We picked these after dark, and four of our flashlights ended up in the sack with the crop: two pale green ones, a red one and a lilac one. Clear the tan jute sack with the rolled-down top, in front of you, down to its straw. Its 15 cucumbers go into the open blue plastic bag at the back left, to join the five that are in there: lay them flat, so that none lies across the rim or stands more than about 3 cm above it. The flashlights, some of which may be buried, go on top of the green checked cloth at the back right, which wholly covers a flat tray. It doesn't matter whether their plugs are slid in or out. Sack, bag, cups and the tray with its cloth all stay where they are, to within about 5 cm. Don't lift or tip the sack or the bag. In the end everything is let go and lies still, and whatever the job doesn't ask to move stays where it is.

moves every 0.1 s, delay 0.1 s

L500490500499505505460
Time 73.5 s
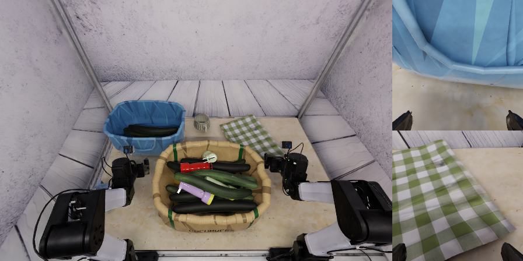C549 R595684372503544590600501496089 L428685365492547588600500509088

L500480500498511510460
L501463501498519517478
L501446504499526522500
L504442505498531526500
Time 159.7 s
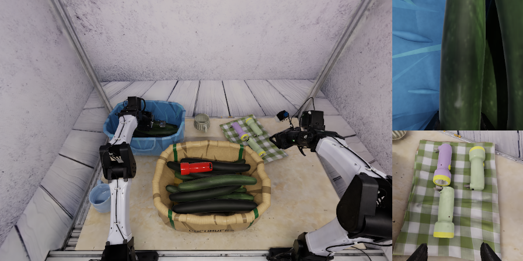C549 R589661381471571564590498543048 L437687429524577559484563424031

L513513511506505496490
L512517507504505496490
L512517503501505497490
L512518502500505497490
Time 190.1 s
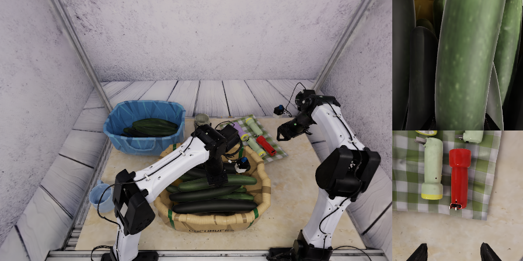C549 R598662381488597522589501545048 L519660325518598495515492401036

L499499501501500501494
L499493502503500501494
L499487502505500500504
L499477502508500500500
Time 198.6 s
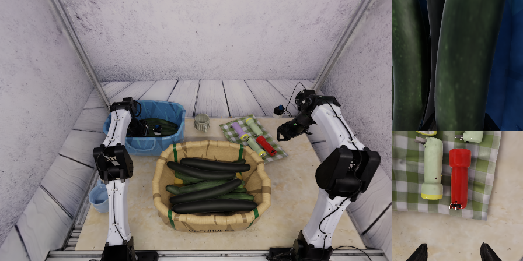C549 R598662381488597522589501545048 L434685398521596517497518402036

L501501498
L501501498
L501501498499500500514
L501501498499500500510
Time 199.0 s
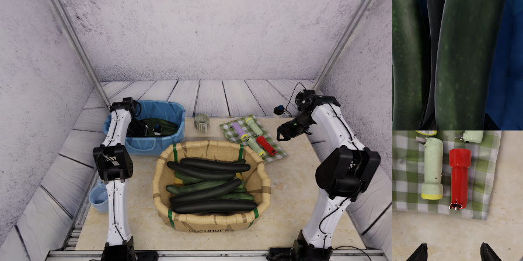C549 R598662381488597522589501545048 L434685398521596517497518402038

L500500498499500500506
L498498500
L498498500
L498498500
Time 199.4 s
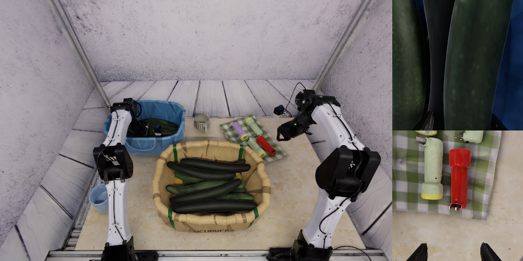C549 R598662381488597522589501545048 L435686398522596516497517402048

L499490501502500501500
L499482502503500501500
L499468505507500501500
L499454507511500501500
L500434506517499501500
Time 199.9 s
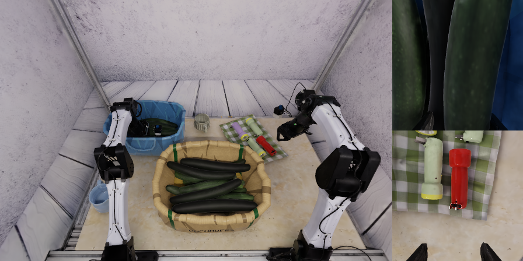C549 R598662381488597522589501545048 L435685398522596516496517402047

L499417506521499501500
L499401500524500501500
L498399493523500501500
L495422485517500501500
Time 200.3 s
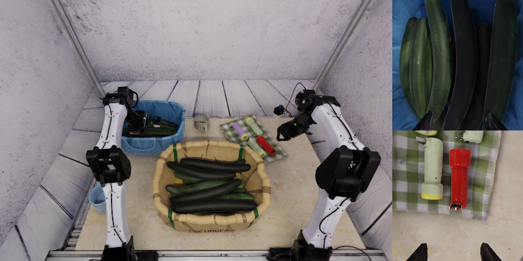C549 R598662381488597522589501545048 L438662397524592531494533406047

L494443481511500501500
L492464484507499501500
L491477489507499501500
L490490496505498501500
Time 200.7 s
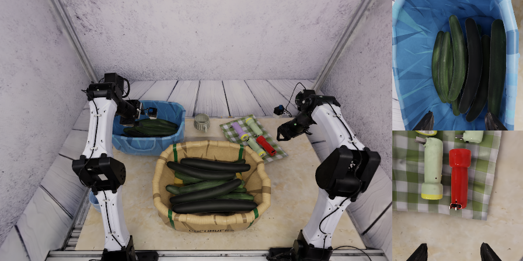C549 R598662381488597522589501545048 L440642389527587541492544411047

L489495504505497502500
L487495512506497503500
L486498512505496503500
L486498512505496503500
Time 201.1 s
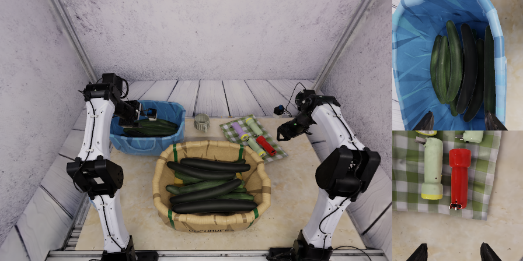C549 R598662381488597522589501545048 L441640386528587540491544411047

L486499512505496503500
L487499510504496503500
L489501507502496503500
L493501504501497502500
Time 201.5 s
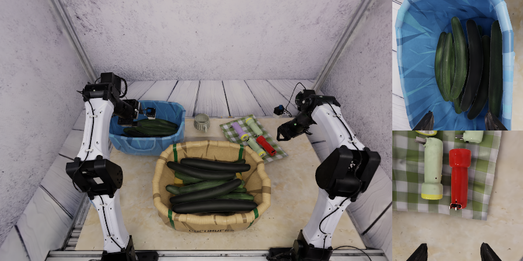C549 R598662381488597522589501545048 L439640389527586544491547412047

L496501502
L498502500
L499501499
hold
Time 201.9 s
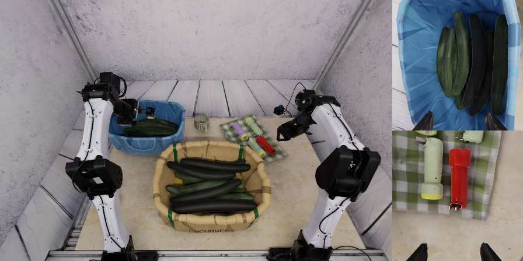C549 R598662381488597522589501545048 L438640390524586545492548413047

hold
hold
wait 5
L507498492499500500500
L513498485498499499500
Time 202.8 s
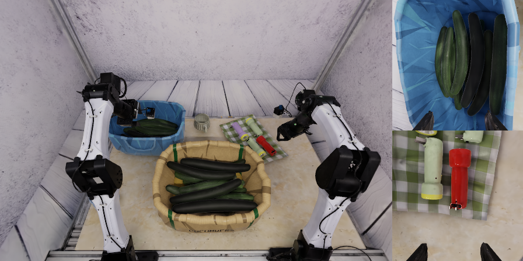C549 R598662381488597522589501545048 L438640389524586544493547412047

L525497471495497499500
L536495464495496498500
L548494455493494498500
L552495450492492497500
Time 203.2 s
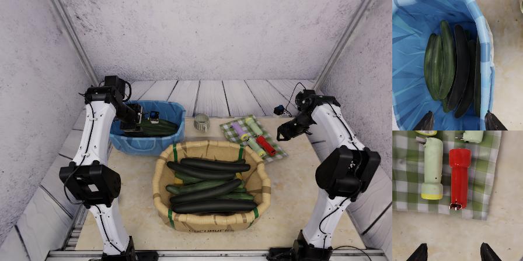C549 R598662381488597522589501545048 L445640379524589539496541409047

L552498447490490497500
L551500446489489497500
L549502445487488498500
L549504443486487498500
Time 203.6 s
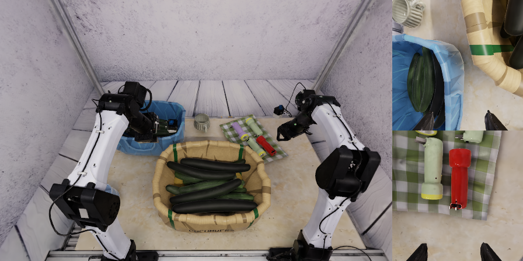C549 R598662381488597522589501545048 L464636361526591533501534406047

L549505441485486498500
L548505439485486498500
L546504441485486498500
L544504444485486499500
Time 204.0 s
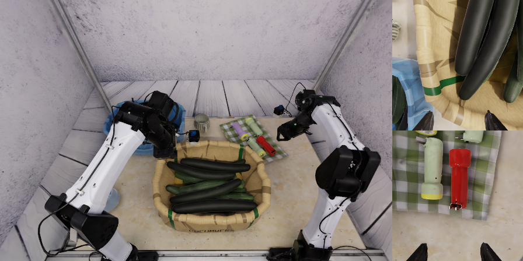C549 R598662381488597522589501545048 L482635342527593524509522403047

L537505452487486499500
L532505458488487500500
L523504470491489500500
L517503477493490501500
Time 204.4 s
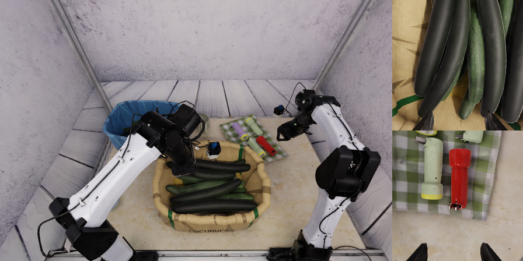C549 R598662381488597522589501545048 L496636326527595514517510402047

L509502489496493501500
L504501496498495501500
L502501500
L502501501
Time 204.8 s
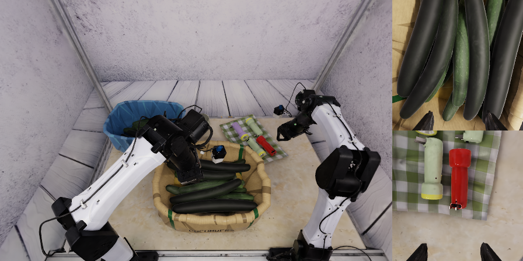C549 R598662381488597522589501545048 L499636321526596511524505403047

L502501502
L502501502
L502501502
L502502501
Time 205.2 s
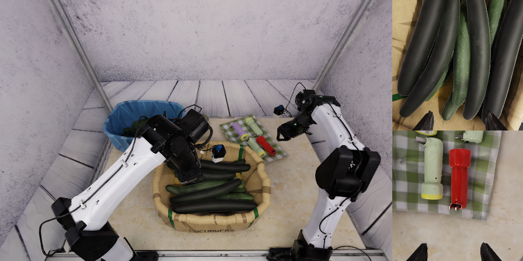C549 R598662381488597522589501545048 L498636321526596512525505403047

L502503501
L502503501
L502503501
L502502501
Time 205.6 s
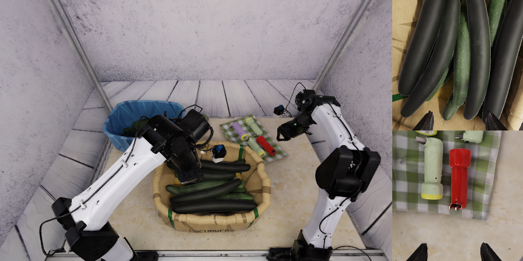C549 R598662381488597522589501545048 L499636321526596512525506403047

hold
hold
hold
hold
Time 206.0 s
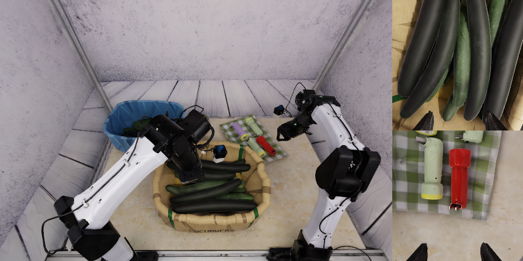C549 R598662381488597522589501545048 L499636322525596512524505403047

L508503497500499502500
L516506494500498504500
L527510491499496507500
L531513490498493509500
L531516491499490508500
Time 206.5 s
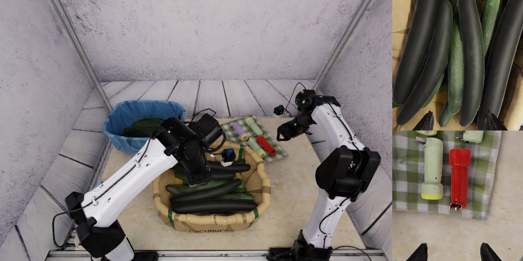C549 R598662381488597522589501545048 L506638319522597512523506403047

L528518491499489508500
L519524495499490508500
L515529500498492507500
L507536504499494506500
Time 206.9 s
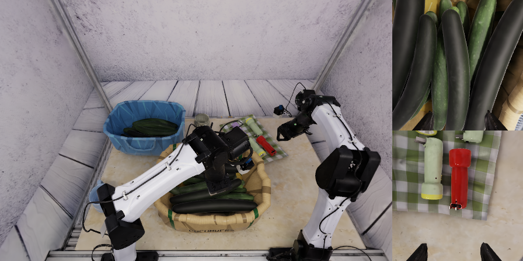C549 R598662381488597522589501545048 L517644315514598511528506404047

L503541507499496504500
L502540507500497502500
L504532507
L505522508503498497500
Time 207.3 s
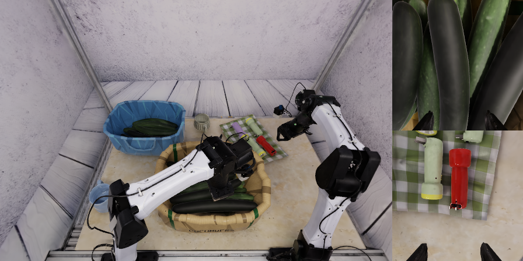C549 R598662381488597522589501545048 L518657316507599508531505405047

L504515507503499497500
L503509506503499497500
L500508503
L498505502
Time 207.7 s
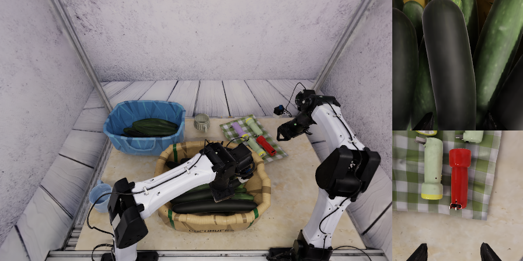C549 R598662381488597522589501545048 L520663317508599510531507405047

L497503501
L497503501
L497503501
L498503501
L497503501
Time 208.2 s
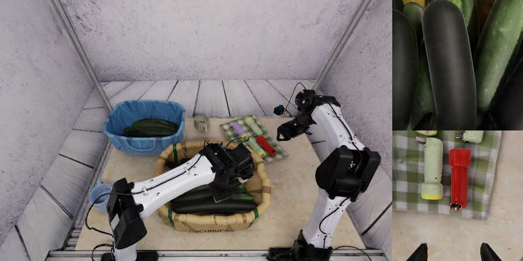C549 R598662381488597522589501545048 L520663317509599511531507405047

L498503501
L498503501
L498503501
L498503501
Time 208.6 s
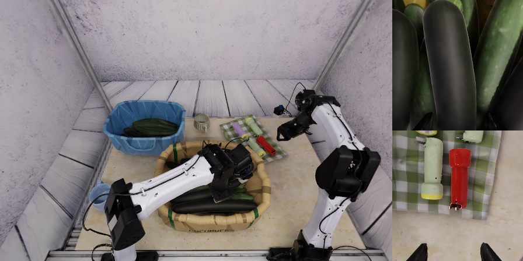C549 R598662381488597522589501545048 L520663317511599511531508405047

L498503501
L498502500
L498502500
L498505501
L499508501
L499511501
L499514501
L500516502
L500519502498500503500
